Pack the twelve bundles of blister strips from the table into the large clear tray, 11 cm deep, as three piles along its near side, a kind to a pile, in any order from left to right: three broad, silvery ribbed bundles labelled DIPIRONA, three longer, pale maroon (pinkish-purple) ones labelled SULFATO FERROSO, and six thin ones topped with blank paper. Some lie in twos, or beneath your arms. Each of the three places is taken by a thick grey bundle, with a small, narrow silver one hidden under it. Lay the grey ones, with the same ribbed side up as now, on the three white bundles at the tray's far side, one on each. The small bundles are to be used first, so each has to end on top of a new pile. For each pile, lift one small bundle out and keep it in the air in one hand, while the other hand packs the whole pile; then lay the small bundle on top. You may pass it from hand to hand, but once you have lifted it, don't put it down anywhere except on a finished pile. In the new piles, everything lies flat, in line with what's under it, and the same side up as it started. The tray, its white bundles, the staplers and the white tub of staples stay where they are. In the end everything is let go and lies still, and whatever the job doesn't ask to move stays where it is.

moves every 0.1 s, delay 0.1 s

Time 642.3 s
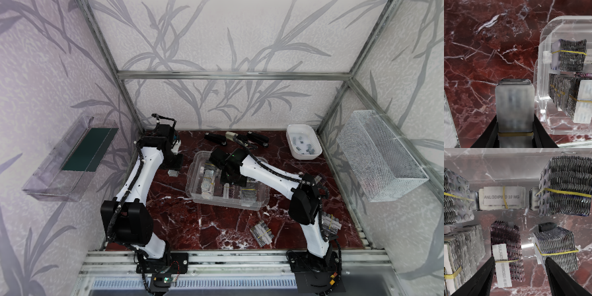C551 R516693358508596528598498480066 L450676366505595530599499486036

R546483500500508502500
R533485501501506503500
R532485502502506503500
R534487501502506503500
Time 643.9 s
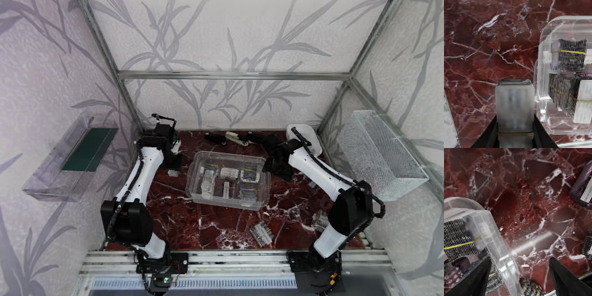C551 R564686362517596523587496451076 L450676366505595530599499486036

R536506502503507505500
R527502502503506505500
R524504503504505504500
R525508504504504504500
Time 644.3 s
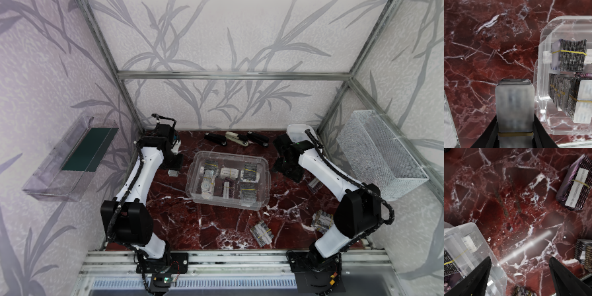C551 R575688362519596522583497444076 L450676366505595530599499486036

R532514503503506504500
R525509503504505504500
R523508505505504504500
R525508505505504504500
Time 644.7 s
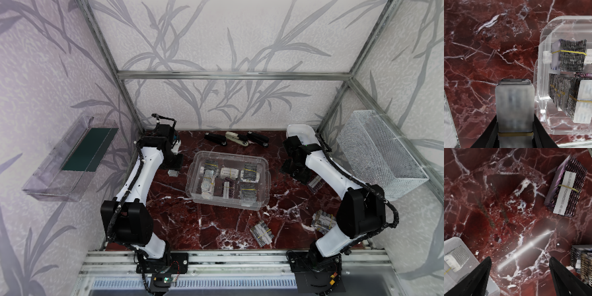C551 R585693363521596519579495438076 L450676366505595530599499486036

R532512504504506504500
R525509503504505504500
R524507503505504503500
R527506503505504503500
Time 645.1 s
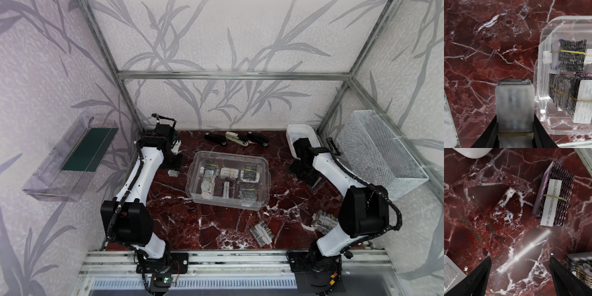C551 R596698363522596518574496433076 L450676366505595530599499486036

R535507503504506503500
R528503503504505503500
R523503503505503503500
R520506502504502503500
